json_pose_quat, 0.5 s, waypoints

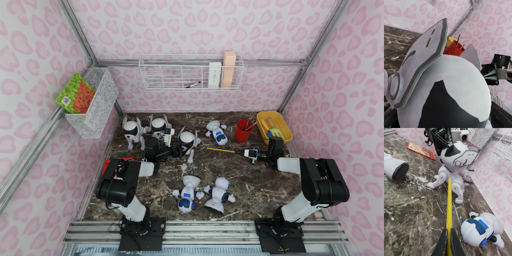R 317 -152 126, 26 95 -19, 86 -14 49, 6. L 354 124 146, 52 -84 -16, -59 -49 65, 97. Camera -116 70 884, 62 2 -79, 1 -100 -1
{"right": {"position": [0.317, -0.152, 0.126], "rotation": [0.243, -0.475, -0.610, -0.587], "gripper": 0.006}, "left": {"position": [0.354, 0.124, 0.146], "rotation": [0.493, 0.754, -0.117, 0.418], "gripper": 0.097}}

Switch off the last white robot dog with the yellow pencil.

{"right": {"gripper": 0.000}, "left": {"position": [0.355, 0.124, 0.149], "rotation": [0.494, 0.750, -0.121, 0.424]}}
